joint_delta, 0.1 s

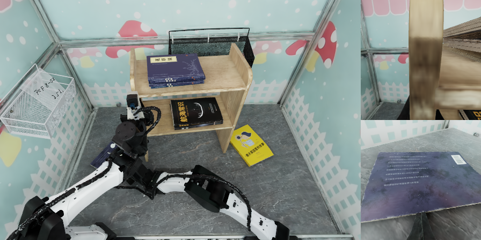R joints 64 151 108 18 13 2, 333 295 12, 59 69 -42, 78 -62 9, 0. L joints -34 74 53 37 -40 13, 389 181 390, 97 14 20, 15 -99 -4, 13. Camera -133 17 877, 66 1 -75, 0 -100 -2

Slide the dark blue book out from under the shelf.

R503535542431499505500 L492513506554492523487
